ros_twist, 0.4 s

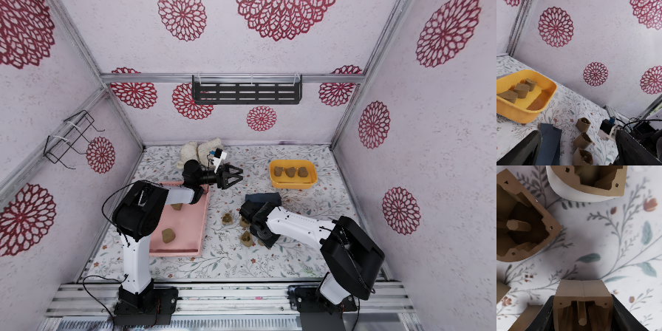R 206 -110 35, 10 -7 -99, -69 -72 -2, 44. L 406 -10 192, 4 -100 6, -85 -1 52, 71. Camera -52 -41 799, 64 -1 -77, -1 -100 0

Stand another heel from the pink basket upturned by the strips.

right_twist: {linear: {x: -0.002, y: -0.001, z: -0.011}, angular: {x: 0.00, y: 0.00, z: 0.00}}
right_gripper: {position: 0.041}
left_twist: {linear: {x: 0.000, y: 0.000, z: 0.000}, angular: {x: 0.00, y: 0.01, z: 0.00}}
left_gripper: {position: 0.072}
